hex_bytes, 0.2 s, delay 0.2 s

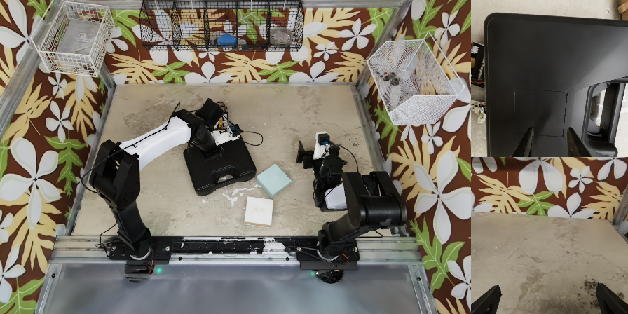R 268 818 518, -4 19 98, 100 -4 5, 95. L -81 823 484, 25 96 15, 41 3 -91, 35. Camera 928, -1 87 49, 100 2 0

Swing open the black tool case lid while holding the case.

8008008008008008000008008008007FA7FA804A45
